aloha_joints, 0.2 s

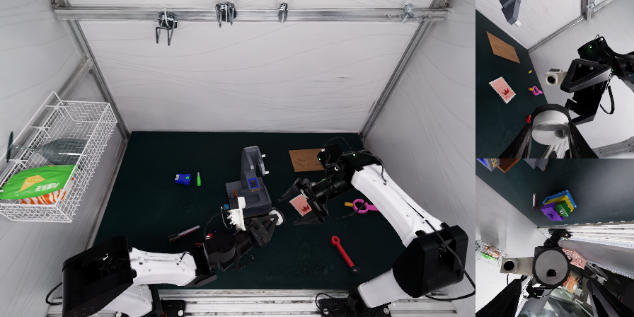R joints 15 88 79 -80 -53 52, 221 -104 232, -20 78 -59, -65 -56 -51, 73. L joints -67 79 26 53 -16 -58, 204 -47 216, 63 -77 -1, -39 -34 85, 43. Camera -121 56 877, 64 -1 -77, -1 -100 1
[-1.169, 1.385, 0.461, 0.927, -0.276, -1.015, 0.46, 0.266, 1.530, 1.376, -1.389, -0.933, 0.908, 0.78]

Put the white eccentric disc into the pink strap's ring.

[-1.169, 1.385, 0.461, 0.927, -0.276, -1.013, 0.31, 0.299, 1.481, 1.293, -1.224, -0.937, 1.022, 0.79]
